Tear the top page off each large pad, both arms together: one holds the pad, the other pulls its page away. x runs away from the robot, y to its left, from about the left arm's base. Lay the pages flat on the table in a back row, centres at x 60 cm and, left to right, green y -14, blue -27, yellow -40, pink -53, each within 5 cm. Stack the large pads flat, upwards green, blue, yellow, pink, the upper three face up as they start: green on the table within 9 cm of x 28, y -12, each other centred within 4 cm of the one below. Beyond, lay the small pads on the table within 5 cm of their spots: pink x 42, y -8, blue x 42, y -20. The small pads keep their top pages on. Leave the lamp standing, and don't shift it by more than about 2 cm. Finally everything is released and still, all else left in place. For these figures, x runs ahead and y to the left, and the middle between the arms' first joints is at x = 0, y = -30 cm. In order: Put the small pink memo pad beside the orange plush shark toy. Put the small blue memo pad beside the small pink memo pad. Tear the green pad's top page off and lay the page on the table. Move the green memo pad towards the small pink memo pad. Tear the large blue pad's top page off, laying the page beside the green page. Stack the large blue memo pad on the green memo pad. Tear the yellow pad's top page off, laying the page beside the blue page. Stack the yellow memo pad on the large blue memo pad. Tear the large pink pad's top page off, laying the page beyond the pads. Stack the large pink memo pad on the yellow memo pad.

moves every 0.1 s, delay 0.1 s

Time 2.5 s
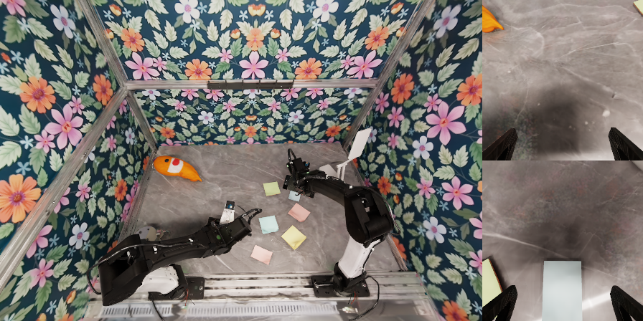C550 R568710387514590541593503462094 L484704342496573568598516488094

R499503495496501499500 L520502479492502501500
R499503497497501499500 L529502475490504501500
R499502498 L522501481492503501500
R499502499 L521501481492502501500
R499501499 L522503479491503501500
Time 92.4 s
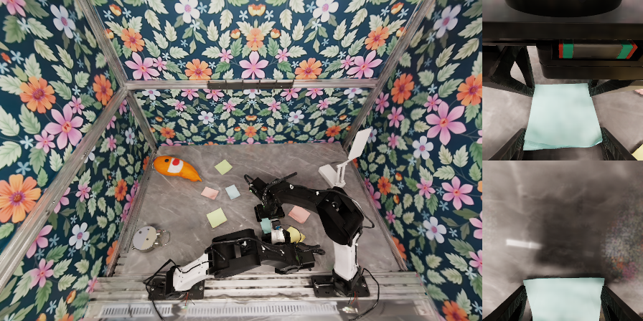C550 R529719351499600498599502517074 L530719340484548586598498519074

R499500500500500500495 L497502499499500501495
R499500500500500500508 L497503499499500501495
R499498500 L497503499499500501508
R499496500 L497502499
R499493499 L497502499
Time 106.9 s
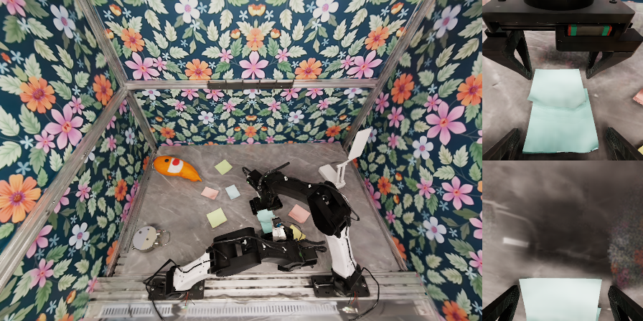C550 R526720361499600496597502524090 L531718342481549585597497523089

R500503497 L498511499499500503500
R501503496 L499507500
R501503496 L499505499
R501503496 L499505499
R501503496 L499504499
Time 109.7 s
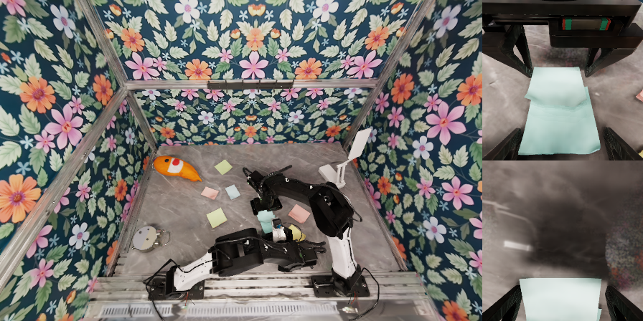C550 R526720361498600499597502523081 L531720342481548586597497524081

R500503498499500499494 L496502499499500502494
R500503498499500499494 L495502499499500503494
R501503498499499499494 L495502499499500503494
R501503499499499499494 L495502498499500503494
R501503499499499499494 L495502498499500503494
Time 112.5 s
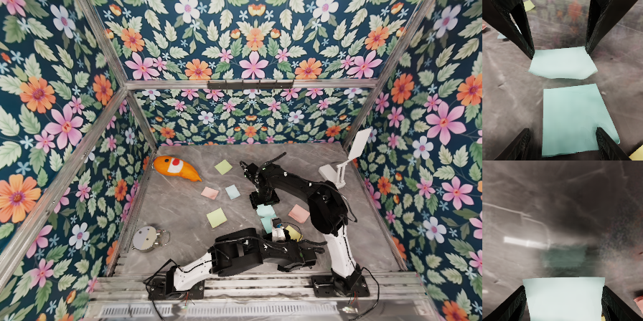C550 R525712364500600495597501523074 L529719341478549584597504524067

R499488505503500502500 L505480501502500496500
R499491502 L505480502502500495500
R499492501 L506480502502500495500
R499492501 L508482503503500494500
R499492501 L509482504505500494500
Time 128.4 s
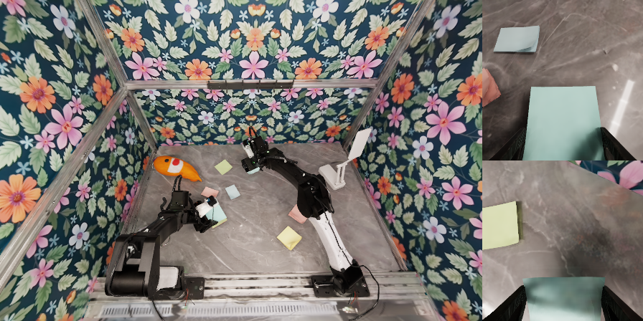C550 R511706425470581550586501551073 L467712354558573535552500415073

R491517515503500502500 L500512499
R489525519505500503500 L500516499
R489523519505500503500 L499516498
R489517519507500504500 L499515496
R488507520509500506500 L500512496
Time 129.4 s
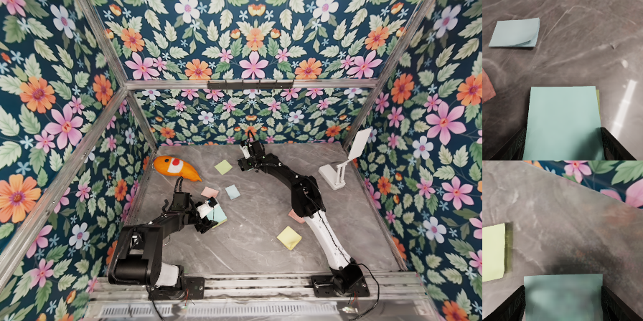C550 R505714436464572560586501551073 L467717355558573536552501415073

R494513509505500503500 L499509494
R495512508504500502500 L499509493
R496512506503500502500 L499507494
R496513505 L499504496
R497512504502500501514 L500504497500500501514
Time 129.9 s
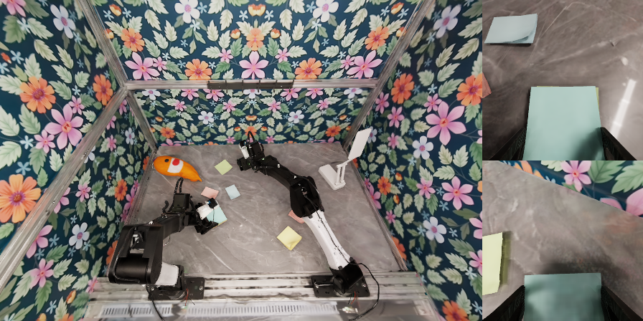C550 R504715438463568563586501551073 L467718354558573535552500415073

R498511503 L500503497
R498508502501500501494 L500502499500500501495
R498505502501500501494 L500500500500500500494
R498506501501500501494 L500500500500500500494
R499506501
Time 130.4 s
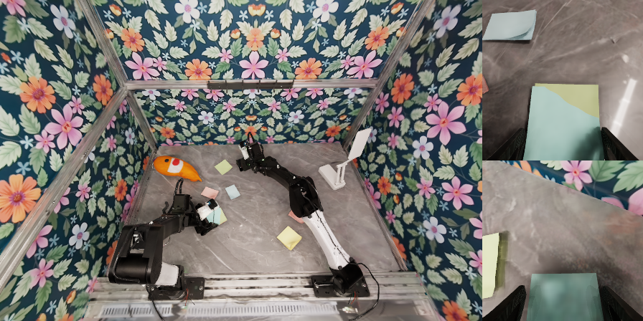C550 R503717439462568563586501551077 L467719354558573536552500415077

R499506501 L501500499500500500495
R500507499
R500505499
R500503499
hold
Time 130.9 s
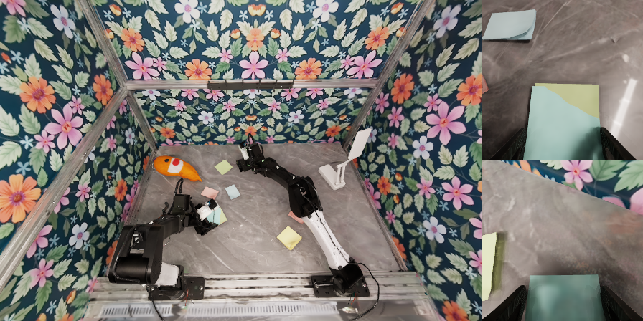C550 R503718439462567564586501551075 L467719354558573536552500415073

hold
R500500500500500500520 L500500500500500500521
R500500500500500500520 L500500500500500500521
R500500500500500500510 L500500500500500500512
hold
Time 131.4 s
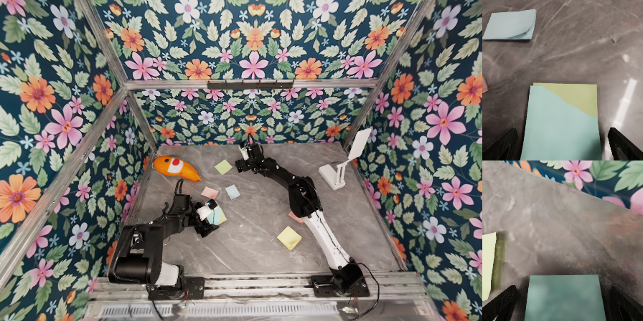C550 R503718439462567564586501551094 L467719354558573536552500415093

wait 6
R501492499499500500500 L500492500
R501484499498501500500 L501484500
R506467490493505502500 L511471496501499499500
R510449483489508504500 L521459494501498499500
R516450473487511505500 L532465490501497498500
R520442468488512507500 L536476488499495498500
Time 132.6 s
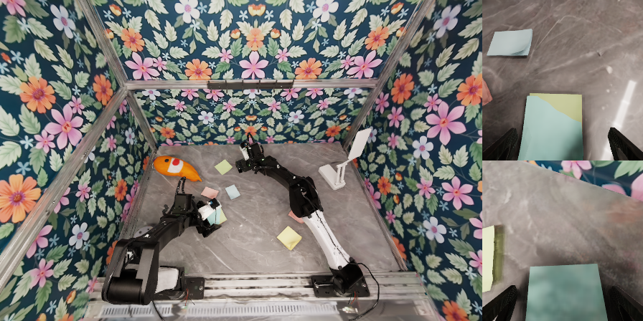C550 R505718436465573559588505547094 L471710352559572537551503414093

R521441465489513507500 L535489487497493498500
R522451464490513507500 L533498487497491499500
R523464463489513507500 L533500490499490498500
R525476459487514506500 L534499493501489498500
R525478460488514506500 L535496496502489497500
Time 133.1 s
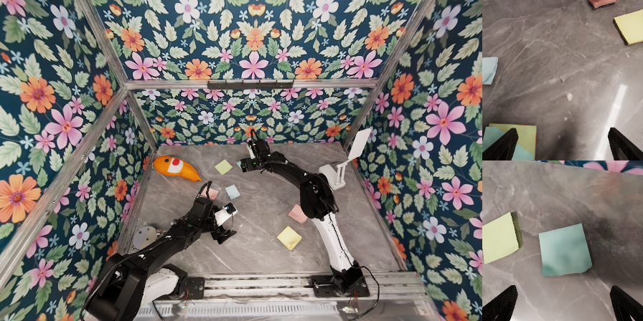C550 R513708420469581550594517530094 L489708341560572535550500414093

R525476460489515506500 L536494498504488497500
R525473461490515506500 L537495498504488496500
R524472461490515506500 L537496498504488496500
R524474461490515505500 L538495500504488496500
R525477460489515505500 L540492501505488495500
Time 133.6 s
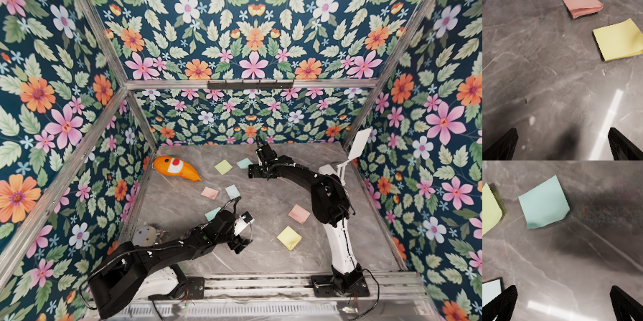C550 R522707405474587542597524510094 L505710333558572537554500416093

R526480458489515504500 L543487502506489494500
R527481457489516503500 L546482503506489492500
R527482457489516503500 L547482502506490492500
R526482457489516503500 L547485501506490492500
R527484456489516502500 L547488498505490493500
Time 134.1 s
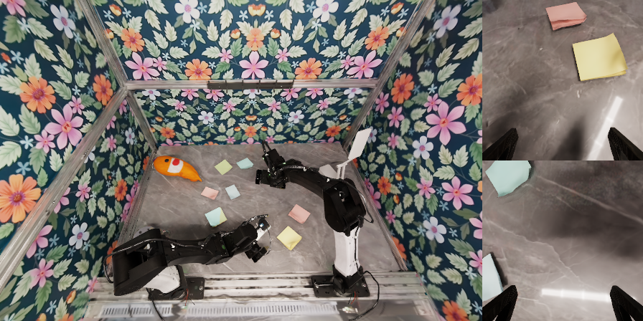C550 R531706390479592533596526489094 L521710327558570542557501418093

R527485456489516502500 L545489498505490493500
R527486454489517501500 L540491499505490493500
R528487453489517500500 L536493501505491493500
R527488454489517500500 L531496502505491493500
R528489454489517499500 L524497504504492494500
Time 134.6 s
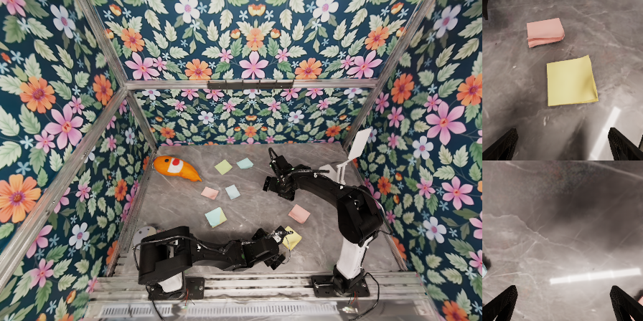C550 R540705375483596524592524468094 L535711322557567547562502421093

R529490453489517499500 L518497506504493494500
R529491453489517498500 L514497507504494494500
R529492453489518498500 L511496507504495495500
R528493453489518498500 L510495507503496496500
R528494454489517497500 L509494506503497496500
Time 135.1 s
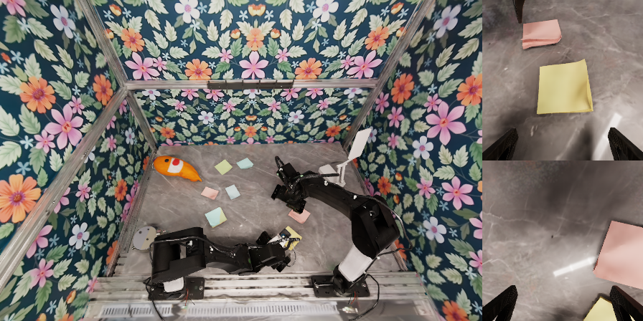C550 R549706360489598516584518448094 L538713321557566550565502424093

R522493464491513498500 L508494506503497496500
R519494469492512497500 L508494506503497497500
R517496472492512497500 L507495506503498497500
R517498471492512497500 L507495505503498498500
R517497473493511497500 L507495505503498498500
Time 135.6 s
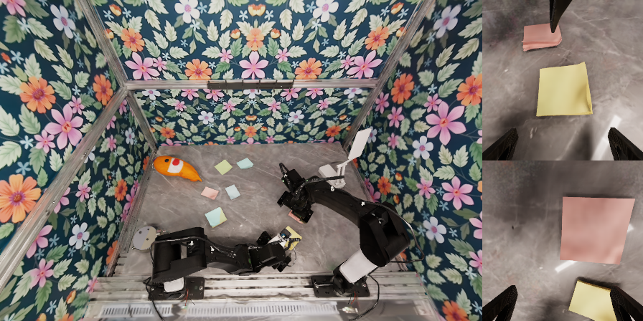C550 R554707351493599508575511435094 L539713322558564550565501424093

R515495475494509497500 L505496504502498498500
R512493481495507498500 L504495503
R510495483495506497500 L502497502
R510497484495506497500 L501499501
R510499483494507497500
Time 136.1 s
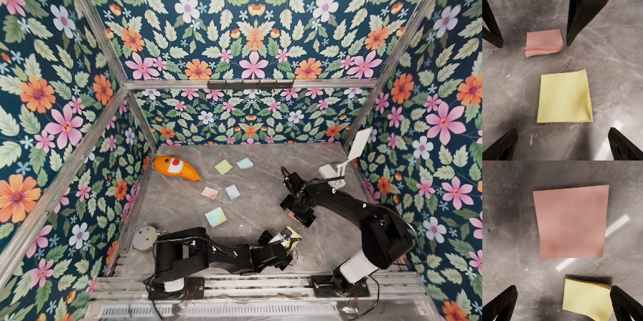C550 R556708348494600505570508429094 L540712323558562553567501425093

R511501483494507496500
R510501484494506496500
R509501485495504497500
R509500486495503497500
R508500487495502497500
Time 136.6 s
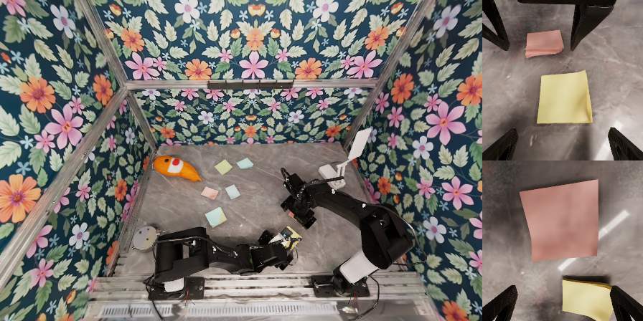C550 R556709347495600504566506425094 L540712323558562553567501425093

R507498489496501497500
R507498489496501497500
R507497489496501497500
R507497489496501497500
R507497490497501498500
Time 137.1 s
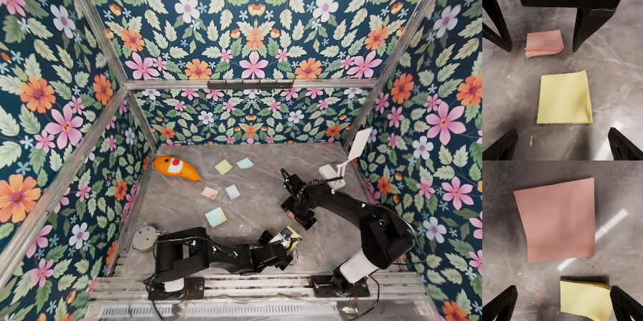C550 R557710345496600502565504424094 L540712323558562553567501426093

R506497492
R504497495
R502497497
R501497500
R501498501
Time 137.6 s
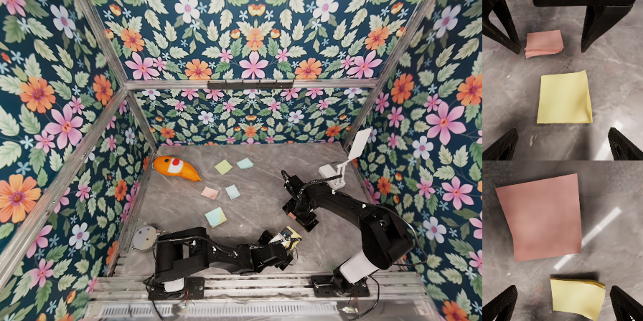C550 R558709343497600499565501424094 L540712323558562553567501426093

hold
hold
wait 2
L503503501
L505506503
L509510505500499500500
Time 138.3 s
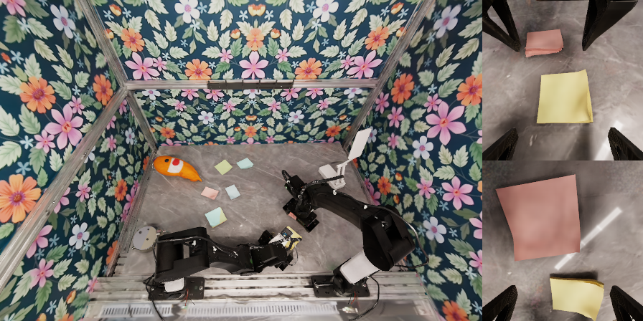C550 R559709343497600500565501424094 L540713323557563553567502426093

L512510506
L513507507501498497500
L511504507501498497495
L508502507501499496495
L507501507501499497494
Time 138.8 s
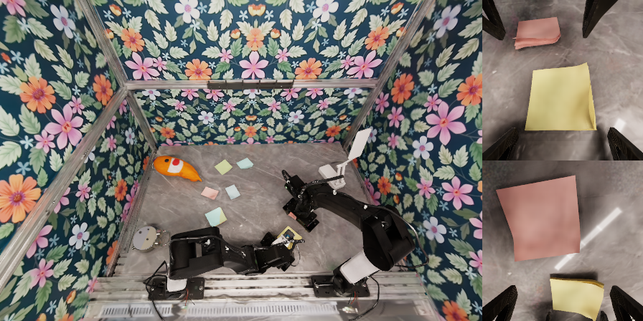C550 R559709343497600500565502424094 L543719324556564552567503426090

L506501507501499497500
L505502506
L504502505
L503502505
L501503504
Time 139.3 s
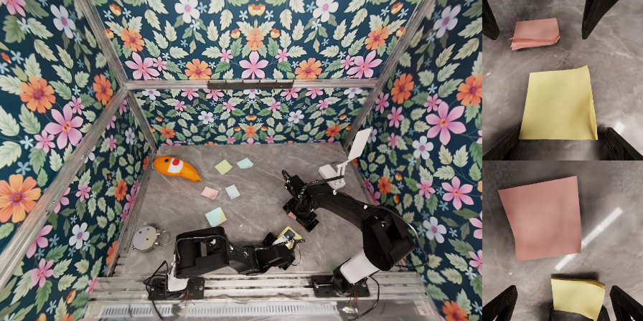C550 R559709343497600500565502424094 L544720324557563553567501426087

L500502504
L499502504
L499502503
L499502503
L499502503
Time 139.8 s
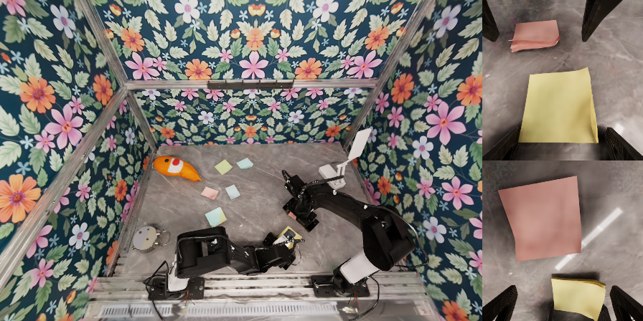C550 R559709343497600500565502424094 L545720325558562553568500426087

L498502502
L498502501
L498502500
L499502499
L499502499
L499502499
L499502499
L499502499
L499502499
L499502499
L499502499
L499502500500500501495
L499502500500500501495
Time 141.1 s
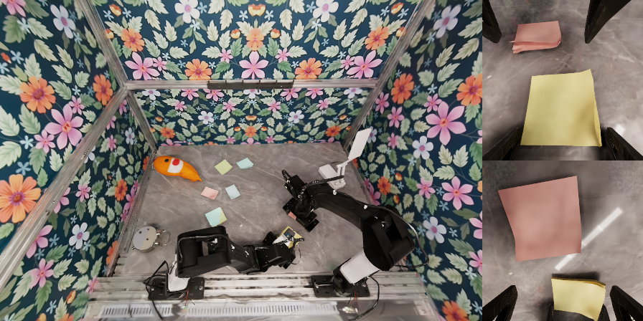C550 R559709343497600500565502424094 L545720326558562554568501427086

L499502499500500501494
L499502499500500501494
L499502500500500501494
L499502499500500501494
L499502499500500501494
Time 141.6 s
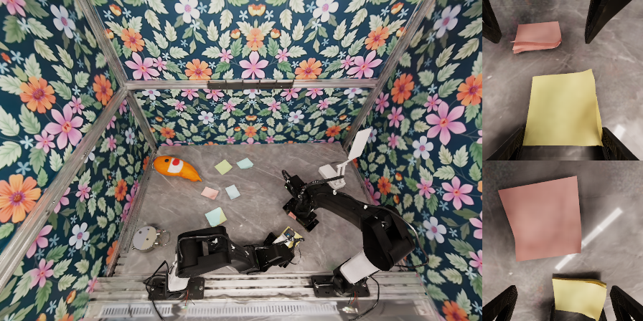C550 R559709343497600500565502424094 L545720326558561554568501427076

L498502499500500501494
L499502499500500501495
L498502500500500501495
L499498501500500501507
L498495503
L499492510
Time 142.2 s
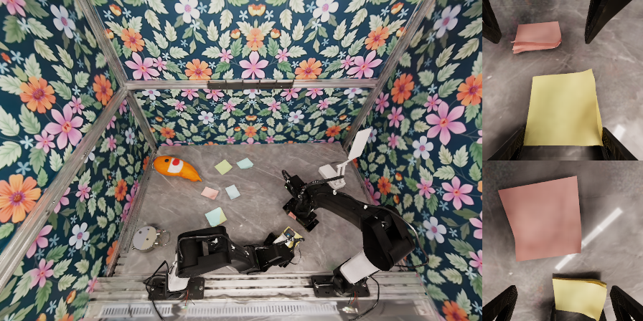C550 R559709343497600500565502424094 L545720326558562554568501427075

L498490516
L498494518
L498497517
L500498511
L501499507
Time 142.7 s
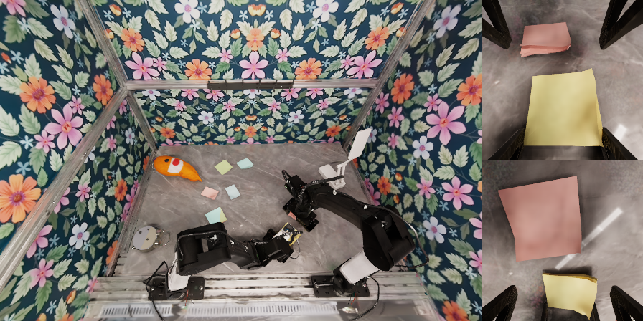C550 R559709343497600500565502424094 L544720330556563553568501427075

L501499505
L501499504
L501499504
L500499504
L500499503
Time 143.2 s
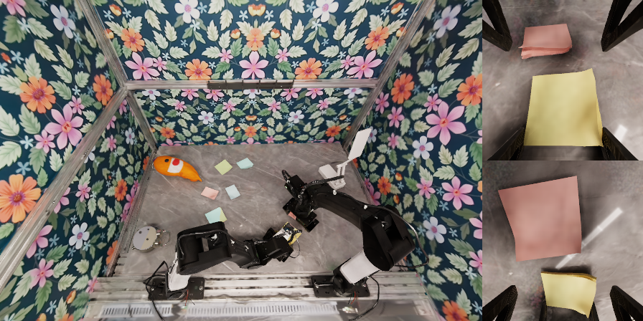C550 R559709343497600500565502424094 L545720331557562553568501427075

L500499503500500499514
L500499502500500499507
hold
hold
hold
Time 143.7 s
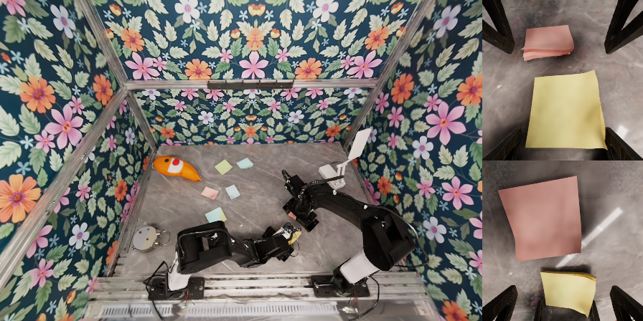C550 R559709343497600500565502424094 L545720332557562553568501427083

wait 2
L500497499
L500495500
R497500498 L500492500503500497500
R495499496 L500489500506500494500
R495499495 L501488500507500493500
R493499494 L501487501507499492500
R492500493 L503486502508499491500
R493500493 L504486502507499491500
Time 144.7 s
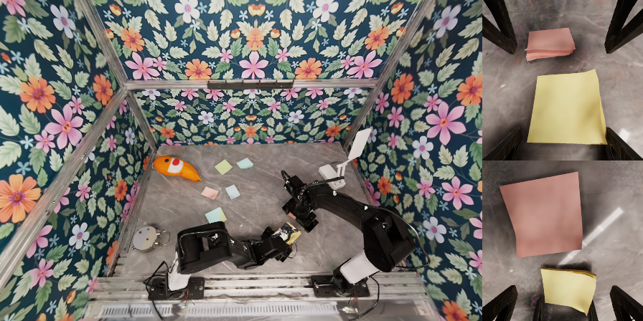C550 R557709343497600501565503424094 L543720332560558556567501426083

R495501494 L505486502506499492500
R498500496 L505486502504498493500
R498500497 L505487502503498494500
R499500497 L505487502503498494500
R499500497 L505487502503498494500
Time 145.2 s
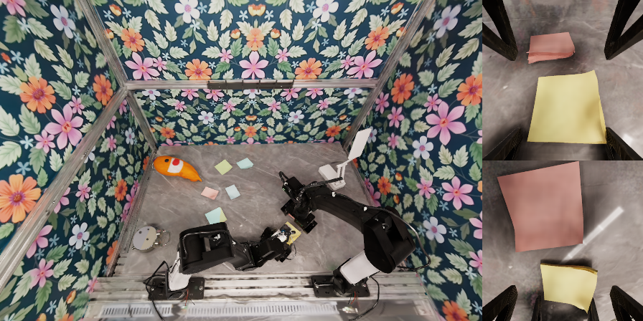C550 R556709342497600501565503424094 L544720332561554557567502426083

R499501498 L504489502502499495500
L503492501501499497500
L502495501
L501496500
L501497500
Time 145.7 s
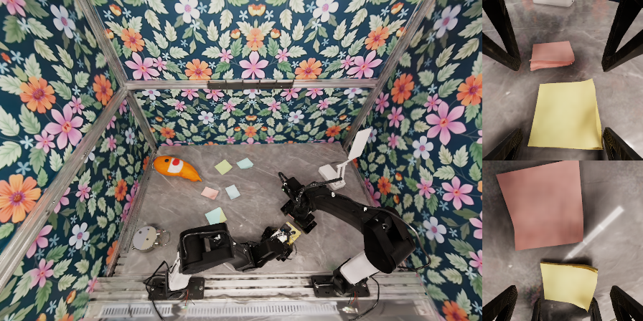C550 R556709342497600501564503423094 L545718332562551559568501427083

L501497500
L501497500
L501497500
L501497500
L501497500
L501497500
L501497500
L501497500
R499503497 L501499499
R497507495 L501502499500501499500
R495512494 L501506498500502500500
R494514497 L500508497
R493513500 L500510497500503500500
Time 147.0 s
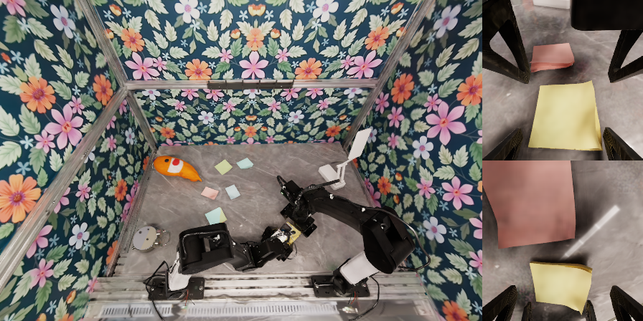C550 R556712338499600498565499424094 L545717332563550559568501427083

R494509504 L499511497
R494509506502501501495 L498514496499503501500
R495509506502501501495 L498516496499503502500
R496512505502500500494 L498518496499502503500
R497511504 L498518497499502503500
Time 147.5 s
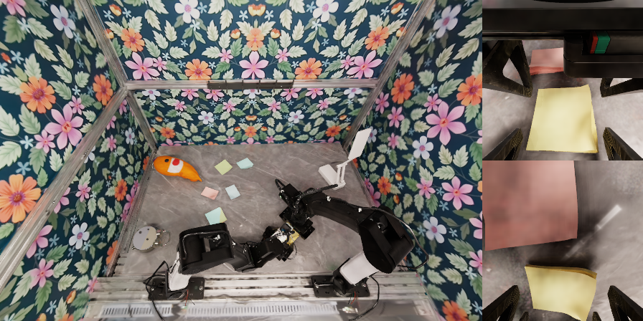C550 R555715337498600499565500424088 L546716332565548559568499426083

R497509505 L497518497499502503500
R497508506 L497516498500502503500
R497507506 L497516497500502503500
R498507505 L497516497499502503500
R498506505 L497516497499502504500
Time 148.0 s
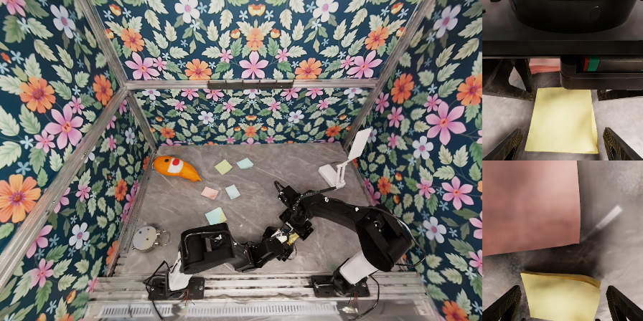C550 R555717337499600499565500424086 L546717332565548559568499426083

R498505504 L496516497499502504500
R498504504 L497516497499502504500
R498504504 L497514497500502503500
R498504504 L498509498
R498504504 L500503499
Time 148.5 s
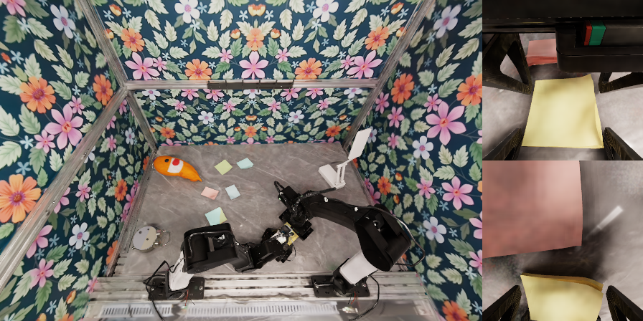C550 R554718338498600500565501424086 L545720332564550558567500426083

R499503503
R499501502
L499502499
L499502500
L499502500
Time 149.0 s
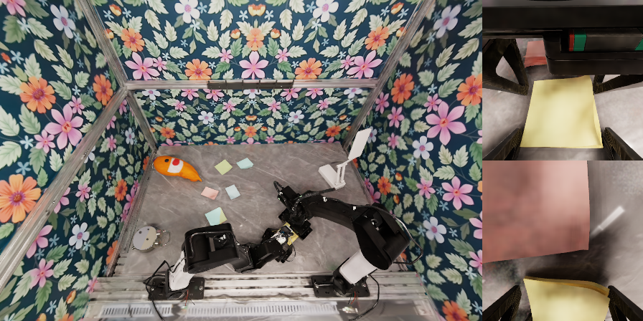C550 R554718338498600501565502424086 L545720331565550558566500425083

L499502500
L499502500
L499502500
hold
R500500500499500500495 L499502499499500501495
R500500500499500500495 L499501500499500501495
R500500500500500500495 L499502500499500501495
R500499500500500501495 L499502500499500501495
R500499500500500501495 L499501499500500501495
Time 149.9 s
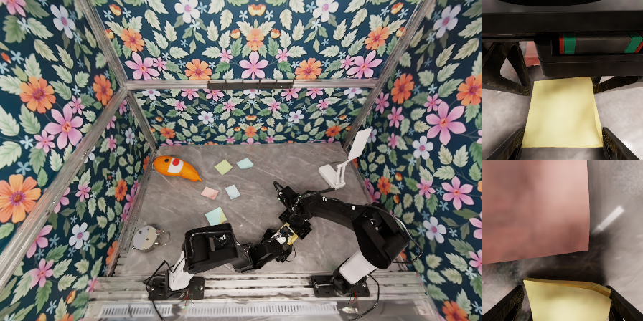C550 R554719338499600500565501424078 L545720331565550557566500425076

R499499501500500501495 L499501499500500501495
R498499502500500501495 L499501500500500501495
R498499502501500501495 L499501500499500501495
R498499501500500501495 L499501500499500501508
R498499501500500501508
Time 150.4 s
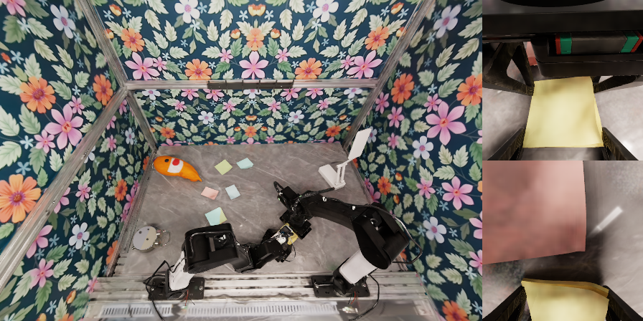C550 R554719338499600500565500424075 L545720331565550557566500425075

R498497501
R498495501
R497492501 L499501500
R497489500
R497488500 L499501500
R497486500 L499501500
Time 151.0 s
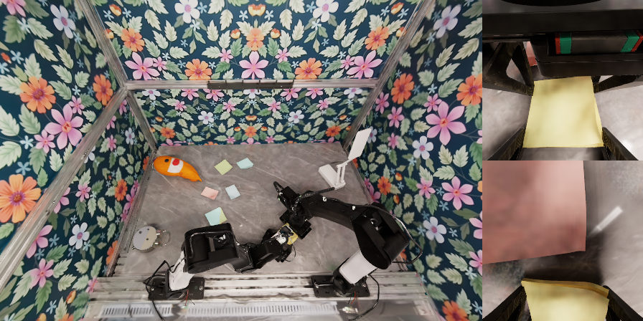C550 R554719338499600500565500424075 L545720331565550557566500425075

R497485500
R497486500
R497487501
R497488501 L499502499
R497488501
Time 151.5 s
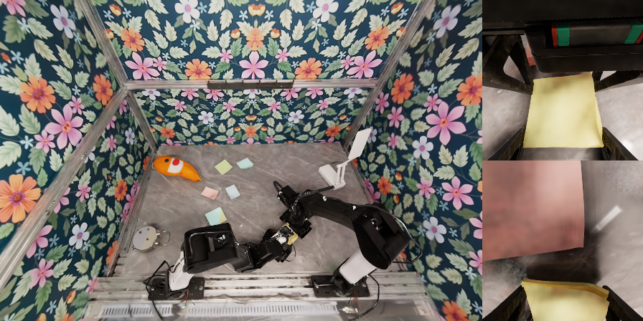C550 R554718338500600499565499424075 L545720331565550557566500425075

R497489501 L499502500
R497489501
R497490501 L499502499
R497492501 L499502499
R497494501 L499503499
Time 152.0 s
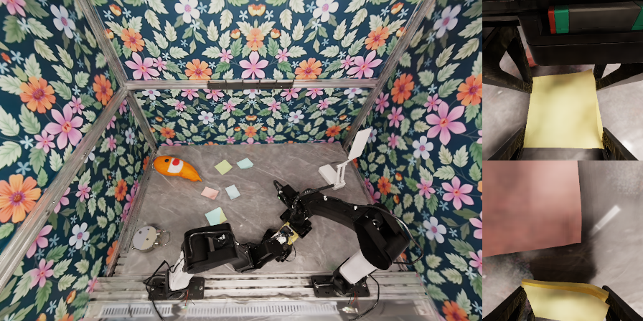C550 R554715338499600499565499424075 L545720331565550557566500425075

R498499501 L499503500
R498503502 L499502500
R498504502 L499502499
R498504502 L499502499
R498504502 L499502499
R499504501 L499502500
R499504501 L499502500
R499504501 L499502500
R499504501 L499502499
R499503501 L499502500
R499503501 L499502500
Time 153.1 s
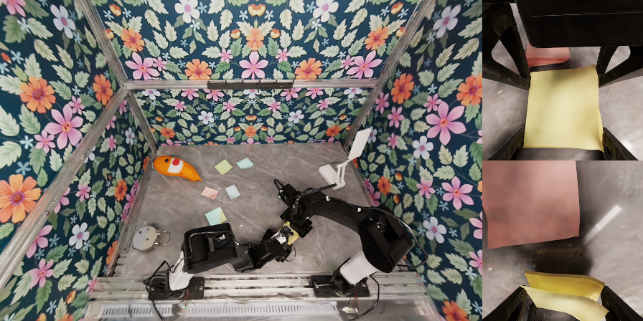C550 R554714338499600499565500424075 L545720331565550557566500425075

R499502501 L499502499
R499502501 L499502499
hold
L499502500
hold
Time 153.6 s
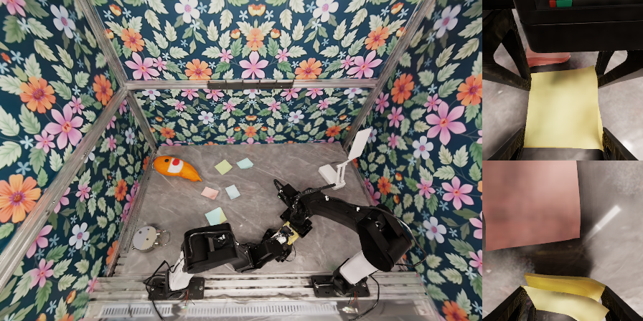C550 R554715338499600499565500424075 L545720331565550558566500425075

hold
L499502499500500500514
L500501499500500500505
L501500500
R504500496 L501500500501500501495
R504500496
